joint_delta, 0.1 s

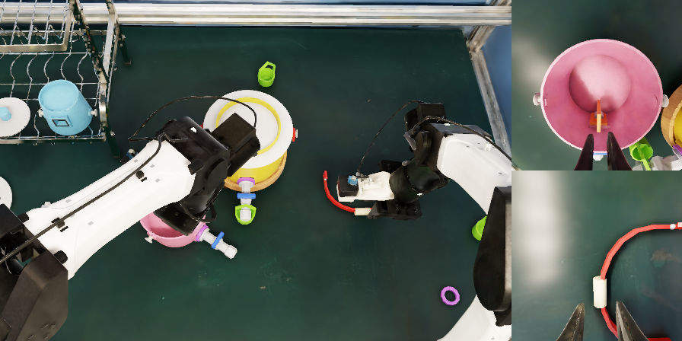R joints -2 107 66 -50 -18 -94, 316 -266 33, -1 31 -95, 100 2 0, 31. L joints -44 113 93 -72 -11 -101, 286 76 104, 11 17 -98, 84 -55 0, 13. Camera -4 4 866, 43 -6 -90, -3 -100 5

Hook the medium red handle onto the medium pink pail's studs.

R513511478538504514501 L500500500500500500499
